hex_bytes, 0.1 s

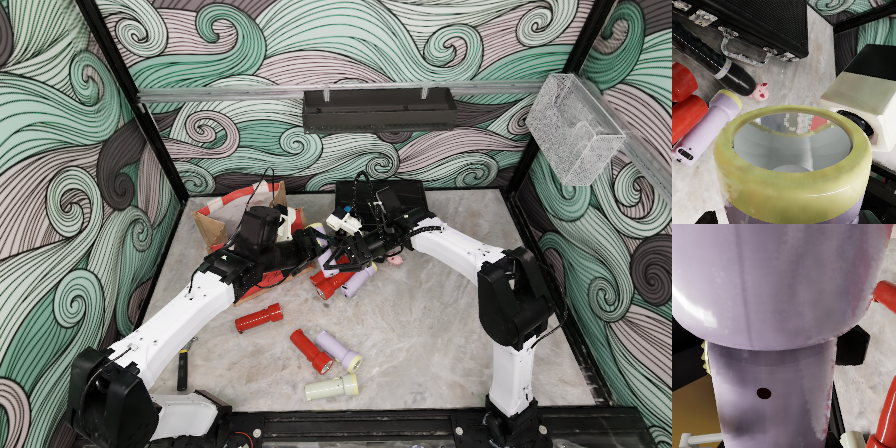R -30 652 442, -90 21 -39, 5 92 38, 37. L -50 637 479, 68 52 52, 62 -79 -2, 65. Camera 879, -2 75 66, 100 3 0

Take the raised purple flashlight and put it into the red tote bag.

800800800800800800CE67FF8077FE7F87F67FC49C
